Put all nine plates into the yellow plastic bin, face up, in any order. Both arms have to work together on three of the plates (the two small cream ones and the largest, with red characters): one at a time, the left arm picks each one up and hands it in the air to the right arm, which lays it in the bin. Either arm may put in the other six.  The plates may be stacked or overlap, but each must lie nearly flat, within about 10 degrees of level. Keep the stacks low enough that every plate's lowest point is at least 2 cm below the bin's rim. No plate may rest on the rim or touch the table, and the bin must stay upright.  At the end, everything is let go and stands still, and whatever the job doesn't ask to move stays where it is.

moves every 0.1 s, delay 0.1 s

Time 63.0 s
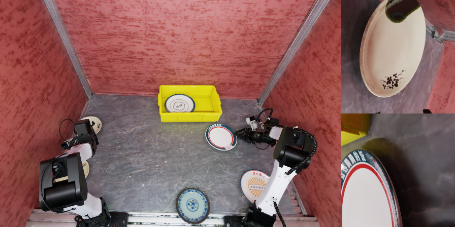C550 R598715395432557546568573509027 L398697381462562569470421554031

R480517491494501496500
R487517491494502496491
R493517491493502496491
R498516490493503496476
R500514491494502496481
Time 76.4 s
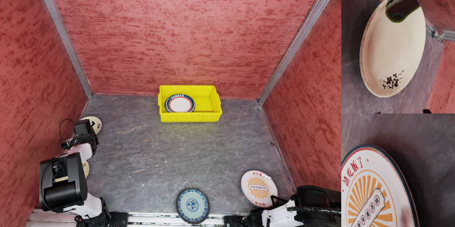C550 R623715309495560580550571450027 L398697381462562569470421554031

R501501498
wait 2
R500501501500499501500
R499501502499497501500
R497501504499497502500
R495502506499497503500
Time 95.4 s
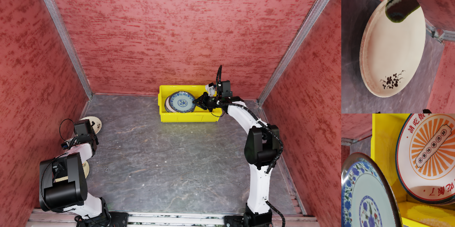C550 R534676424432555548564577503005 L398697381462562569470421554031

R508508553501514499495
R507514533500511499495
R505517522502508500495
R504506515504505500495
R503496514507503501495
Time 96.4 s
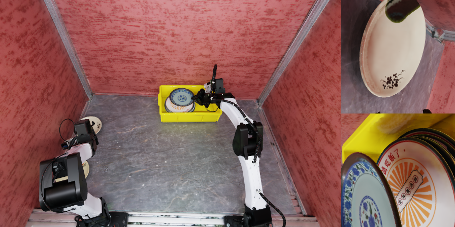C550 R536687439440559554566575490005 L398697381462562569470421554031

R500490510506501501495
R500493507504501501495
R500495504
R500496502
R500496501
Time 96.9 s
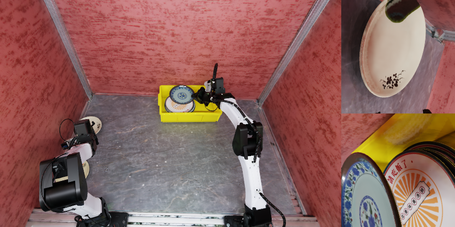C550 R536685442440556558565576493005 L398697381462562569470421554031

R500497500
R500497500
R500498500
hold
hold
hold
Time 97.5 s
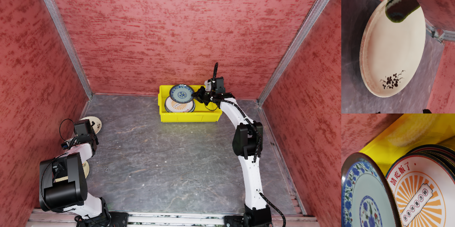C550 R535684442440555558564576494005 L398697381462562569470421554031

hold
R498510502501497498495 L498511501
R497519505502494497495 L495523501
R495533507503490495495 L493537501
R493544506503487494495 L491546500
R494543502503487494495 L491538503
R495536498503488495495 L493527508504501501500
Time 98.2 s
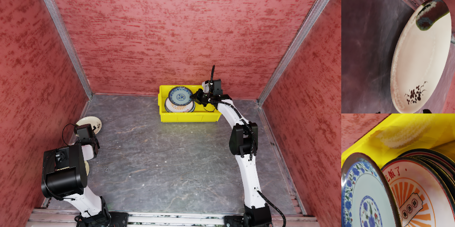C550 R534693446439555556568574501005 L396709380462565566468424556031

R496522496503490497495 L494515511505502501500
R497511497504491498495 L494512511505502501500
R496502498504493498514 L492510511503501501500
R495497498504495498512 L492511512
R496497497504498493518 L492511512
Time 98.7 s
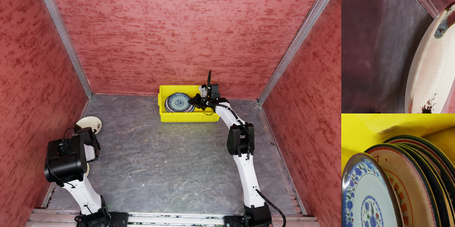C550 R533701445436557552570571509012 L394714384462560570469420552031

R497499495504500488508 L492512511
R503498494505502483508 L492512510497501499500
R506497491505503479500 L492512509496501499500
R510495490504503481500 L492512509496501499500
R514494490503503484500 L493513508495501499500
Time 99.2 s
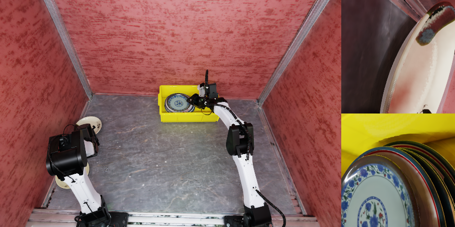C550 R532700445444561557579560513027 L391714390461558571470419550031

R515488492501502489500 L495513504495501499489
R514483493500501492500 L497513500495501499489
R514476494500500494500 L498511497496501499474
R515468494500500496500 L498508497497501499480
R514456486499499501505 L498506498497501499494
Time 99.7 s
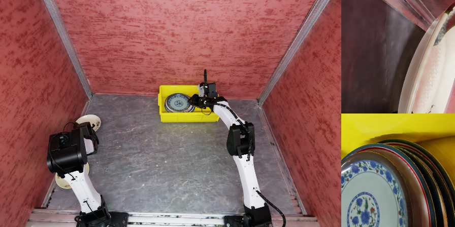C550 R535699444451565558584552513027 L390716392462560570470420552006

R513448477497497506505 L498505498
R509437459494495511508 L498495498
R505432445492493514506 L499486498
R502435434490493516508 L499469498
R499438429490492517505 L499453498
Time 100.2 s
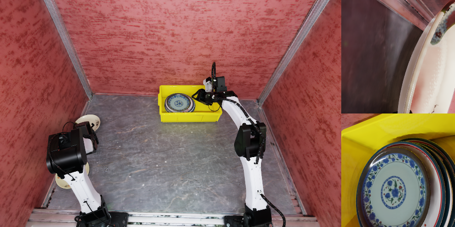C550 R539681435444562555579560514038 L390715392463562569469422554006

R498447428489492517500 L502447501502502500496
R497454429488493517500 L506447503503503501496
R496466437487494516500 L522457501502509500496
R494475444487494515500 L537464499500514499496
R492489457488495513500 L558464500500522498496
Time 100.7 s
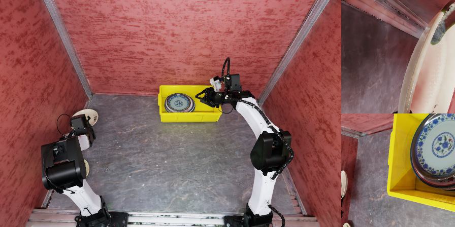C550 R538660413429554545565575513041 L392700390465563569470422556006

R490501465489495511500 L574462500501528498496
R487512475492497508500 L583464499502531498496
R483516482495498505500 L585467496502531498496
R487508487499498503500 L585472494502531498496
R489497490501498502500 L584474493502531499496
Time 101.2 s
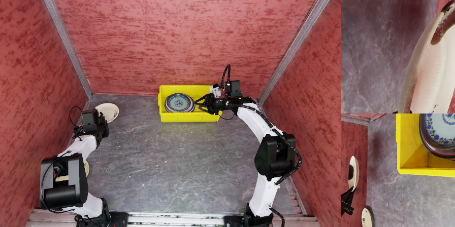C550 R535664404423552537557582505041 L421688391493563577489423562006

R495491492502498502500 L584473493504531499496
R498492492 L584469494507530498496
R499493491 L584465496509529498496
R499494490 L584462498511529497496
R499495490 L585466499511528498496
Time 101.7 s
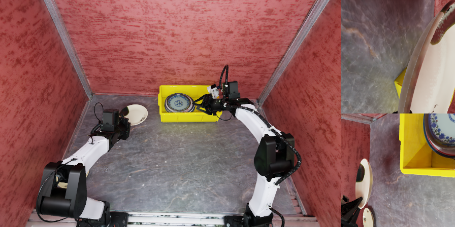C550 R533664404422550538556582507041 L454684387524563574512423562006

R499496493 L585473498510527499496
R499499496 L582485499508525500496
R499502498 L577494500506523501496
R499504499 L561494503506518500496
R499503499 L549489505507514499496
